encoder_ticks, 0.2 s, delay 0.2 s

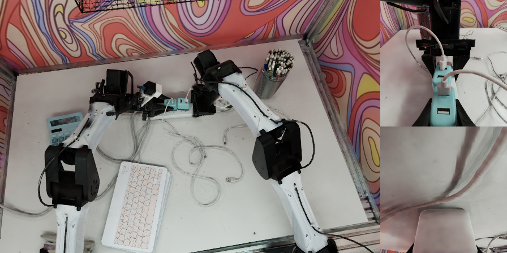R joints 19 155 142 -68 -21 113, 498 -74 15, 2 38 -93, -100 4 0, 40. L joints -15 157 126 -28 74 58, 509 9 58, -9 -97 -24, -100 10 0, 26. Camera 149 -10 792, 35 -5 -94, -15 -99 0
2262,3815,3659,1272,1813,3329,40,1877,3830,3481,1725,2894,2709,26

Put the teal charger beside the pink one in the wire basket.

2259,3842,3648,1270,1831,3328,0,1877,3784,3517,1744,2996,2734,0
